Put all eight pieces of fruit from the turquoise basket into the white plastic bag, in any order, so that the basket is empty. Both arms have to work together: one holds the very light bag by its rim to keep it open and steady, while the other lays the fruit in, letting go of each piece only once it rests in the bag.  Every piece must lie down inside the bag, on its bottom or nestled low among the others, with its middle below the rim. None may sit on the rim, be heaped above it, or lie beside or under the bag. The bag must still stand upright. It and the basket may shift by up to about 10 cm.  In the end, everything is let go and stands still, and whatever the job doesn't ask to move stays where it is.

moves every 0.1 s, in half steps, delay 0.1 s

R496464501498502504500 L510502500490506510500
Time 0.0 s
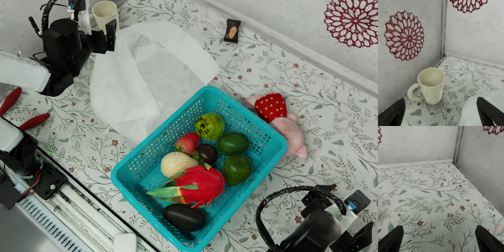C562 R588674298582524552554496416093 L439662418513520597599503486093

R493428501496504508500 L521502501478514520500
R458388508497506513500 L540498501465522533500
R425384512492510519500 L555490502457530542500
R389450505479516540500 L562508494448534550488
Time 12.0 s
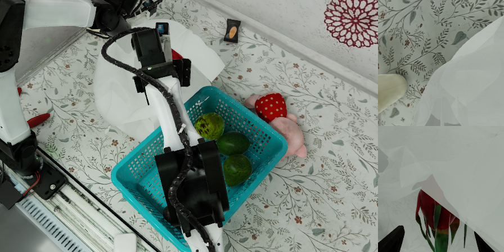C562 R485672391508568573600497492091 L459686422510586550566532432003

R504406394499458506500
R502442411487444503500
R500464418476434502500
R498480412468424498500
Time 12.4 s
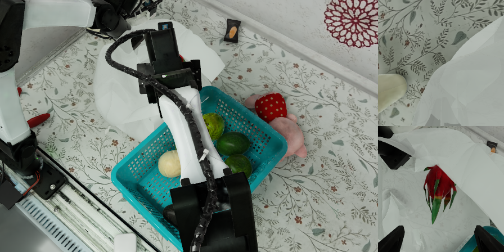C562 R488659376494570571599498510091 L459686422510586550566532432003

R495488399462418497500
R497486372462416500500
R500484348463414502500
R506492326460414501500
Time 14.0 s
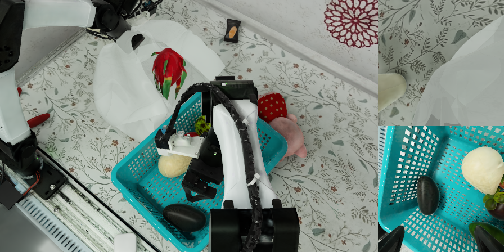C562 R499671310469593482531527591091 L459686421510586550566531432003

R493476472494500505500
R492478478494500505500
R493484482497500505500
R492492491497500505500
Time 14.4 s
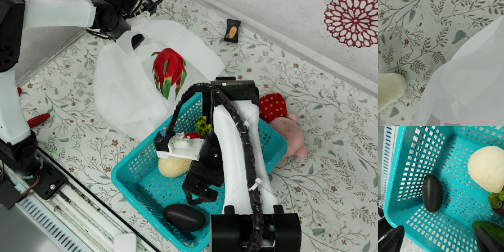C562 R499668308468593480529529591091 L459686421510586550566531432003

R495498497
hold
hold
hold
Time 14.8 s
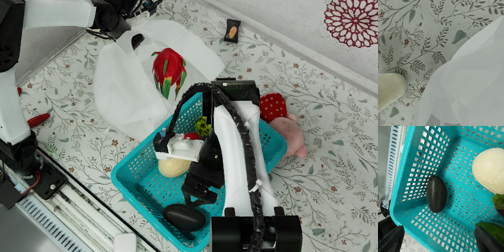C562 R498667307466592479529531591091 L459686421510586550566531432003

hold
R493526488493500498495
R486552473487500497495
R481578464486500496493
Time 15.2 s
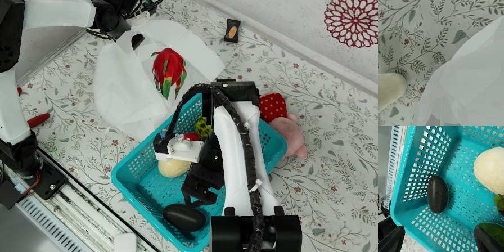C562 R498669305466591477529533590088 L459686421510586550566531432003

R479590468492502496500
R481588479
R484582490507502497500
R486568499512502498500
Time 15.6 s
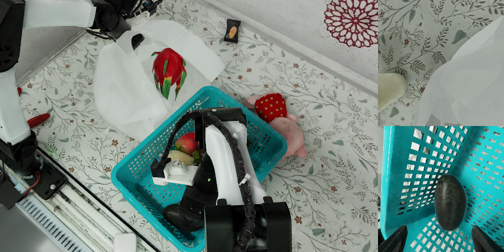C562 R496683296467589467529542586083 L459686421510586550566531432003

R485560504513502500500
R488548507512502498500
R489538509512502498500
R490524510509502498500
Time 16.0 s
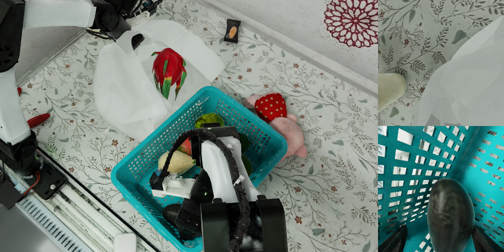C562 R495692294468590470529540587083 L459686421510586550566531432003

R492514509507502499500
R493508508
R495506507
R495504504
